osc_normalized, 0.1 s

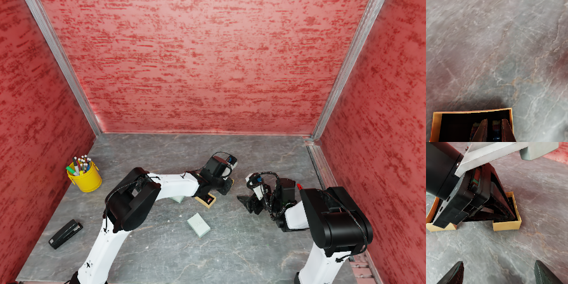R 356 -168 61, 60 69 -41, 75 -66 -1, 63. L 431 -102 31, 54 -47 -70, -65 -76 -1, 13. Camera -117 -52 815, 71 1 -71, 2 -100 0

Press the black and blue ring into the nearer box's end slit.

[0.000, 0.000, 0.000, 0.000, 0.000, 0.000, -0.33, -0.005, 0.000, 0.054, -0.021, -0.005, -0.004, 0.74]
